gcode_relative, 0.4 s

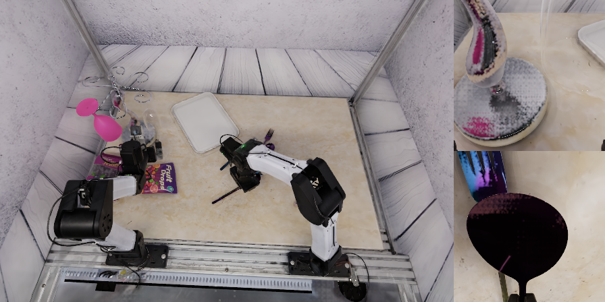R 260 -48 46, -1 0 -100, -84 -55 1, 4. L 397 346 104, 89 17 -42, 16 -98 -6, 93. Camera -114 -2 927, 51 2 -86, 5 -100 0

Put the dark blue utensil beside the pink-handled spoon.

T1 G91 G1 X-0.2 Y-0.1 Z14.8 A-0.1 B0.1 C0.0 S0.0
